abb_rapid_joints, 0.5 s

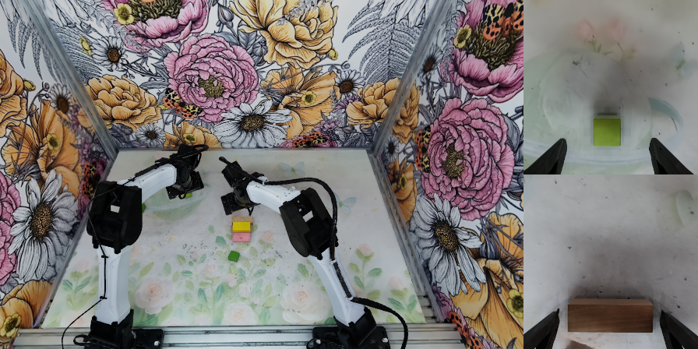R joints 37 135 105 -37 6 14, 446 8 26, 38 15 -91, 37 -93 0, 93. L joints -15 127 97 -38 -15 -36, 501 215 46, 40 16 -90, 40 -92 2, 78. Camera -139 -58 884, 65 -1 -76, -1 -100 0
T_ROB_R: MoveAbsJ [36.7,135.2,105.2,-36.8,6.2,14.0], vmax, fine, tool0;
T_ROB_R: g_MoveTo 92.9;
T_ROB_L: MoveAbsJ [-14.7,127.4,96.9,-38.4,-14.5,-35.7], vmax, fine, tool0;
T_ROB_L: g_MoveTo 77.7;

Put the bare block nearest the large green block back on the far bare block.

T_ROB_R: MoveAbsJ [36.6,135.8,104.8,-36.0,5.9,13.9], vmax, fine, tool0;
T_ROB_R: g_MoveTo 93.0;
T_ROB_L: g_MoveTo 78.8;
